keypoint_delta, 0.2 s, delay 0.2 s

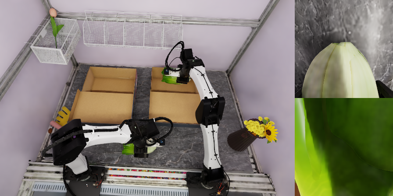R 222 779 677, -6 89 45, 8 -45 89, 64. L 2 863 264, 19 98 9, -3 9 -100, 91. Camera 908, 2 83 55, 100 -2 0

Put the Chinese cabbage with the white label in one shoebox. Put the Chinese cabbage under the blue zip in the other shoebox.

R495547511501501478496521475 L499504502501500505504500496
